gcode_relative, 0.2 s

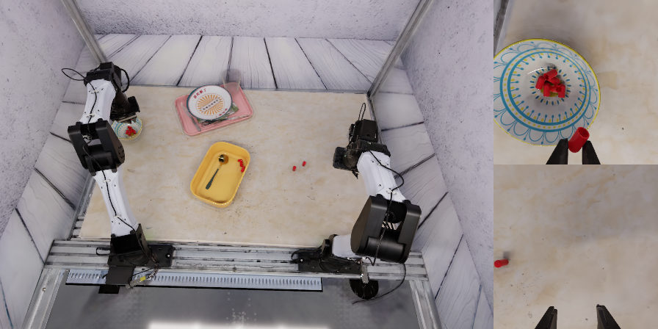R 316 -364 122, 41 -7 -91, -17 -99 0, 30. L 482 416 106, 16 3 -99, 42 -90 4, 9. Camera -165 -37 951, 48 1 -87, 3 -100 1

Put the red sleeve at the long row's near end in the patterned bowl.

T1 G91 G1 X0.0 Y0.0 Z0.0 A0.0 B0.0 C0.0 S29.7
T2 G91 G1 X18.1 Y27.0 Z-9.0 A0.0 B-3.0 C5.4 S2.8
